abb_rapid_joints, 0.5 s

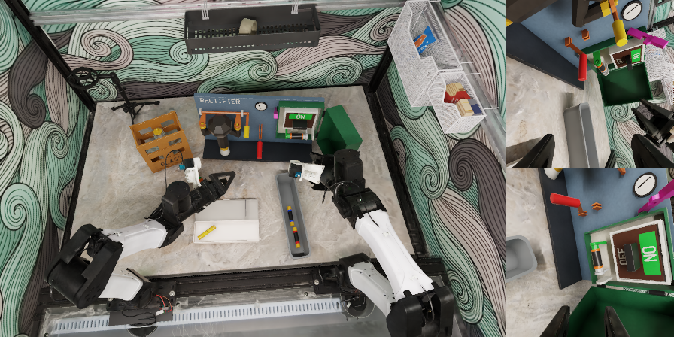R joints 10 56 39 -16 -8 -68, 315 -223 199, 80 28 -54, 60 -27 75, 30. L joints -37 85 25 46 14 -65, 299 31 151, 61 -76 -22, -15 -39 91, 71. Camera -103 -26 992, 46 -2 -89, -7 -100 -1
T_ROB_R: MoveAbsJ [10.5,55.7,39.0,-15.8,-7.9,-68.0], vmax, fine, tool0;
T_ROB_R: g_MoveTo 29.6;
T_ROB_L: MoveAbsJ [-36.5,85.2,25.3,46.4,14.0,-65.2], vmax, fine, tool0;
T_ROB_L: g_MoveTo 71.1;

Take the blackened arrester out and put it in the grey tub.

T_ROB_R: MoveAbsJ [21.4,72.3,35.0,10.7,17.7,-70.7], vmax, fine, tool0;
T_ROB_R: g_MoveTo 29.9;
T_ROB_L: MoveAbsJ [-17.1,70.0,27.0,13.2,48.0,-46.6], vmax, fine, tool0;
T_ROB_L: g_MoveTo 71.8;
